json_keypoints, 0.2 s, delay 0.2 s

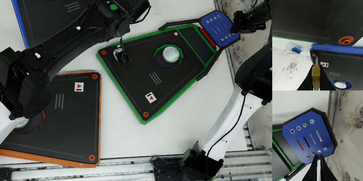R 461 -519 118, 25 0 -97, 8 -100 3, 10. L 451 -63 101, 56 5 -83, -35 92 -18, 12. Camera -11 -5 735, 35 -20 -92, -7 -98 19
{"right": {"points": [431.4, -518.7, 234.1, 459.8, -504.2, 117.4, 462.3, -534.1, 118.2]}, "left": {"points": [384.4, -70.0, 200.7, 445.6, -49.0, 98.4, 456.7, -78.0, 103.9]}}

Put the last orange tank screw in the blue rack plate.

{"right": {"points": [428.6, -524.1, 227.2, 456.4, -509.2, 110.8, 458.7, -533.2, 110.7]}, "left": {"points": [382.2, -73.6, 207.9, 448.6, -60.4, 108.3, 455.5, -78.8, 112.5]}}
